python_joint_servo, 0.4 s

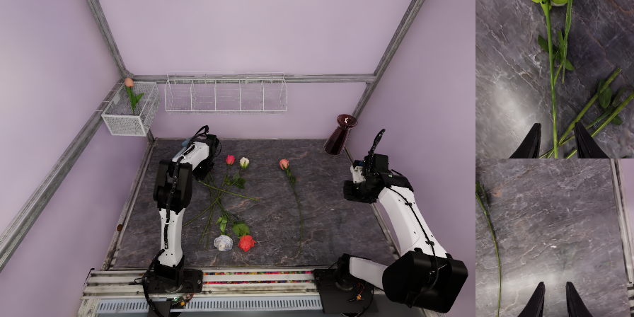R joints -13 66 58 -58 0 -3, 260 -362 173, 40 -8 -91, -18 -98 1, 24. L joints -14 123 99 -61 -20 -75, 432 255 68, 14 31 -94, 88 -48 -3, 35. Camera -154 86 866, 66 -2 -75, -1 -100 1
right.servo_j([-0.218, 1.150, 1.018, -1.009, 0.001, -0.052])
right.gripper.move(0.024)
left.servo_j([-0.251, 2.148, 1.722, -1.073, -0.346, -1.303])
left.gripper.move(0.035)

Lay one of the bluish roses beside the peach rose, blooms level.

left.servo_j([-0.244, 2.140, 1.709, -1.059, -0.341, -1.312])
